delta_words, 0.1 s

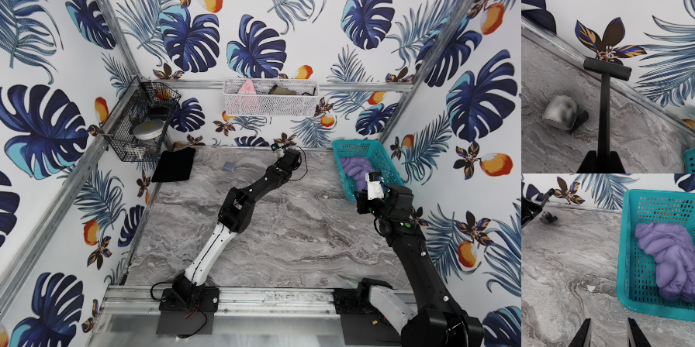R 379 676 450, -11 50 86, 99 -1 13, 27. L 142 792 727, 18 47 87, 80 -58 15, 9. Camera 881, 1 78 63, 100 -1 0

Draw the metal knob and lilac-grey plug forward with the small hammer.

R right 0 tipaway 0 open 1 L right 2 down 30 near 1 tipnear 1 close 9
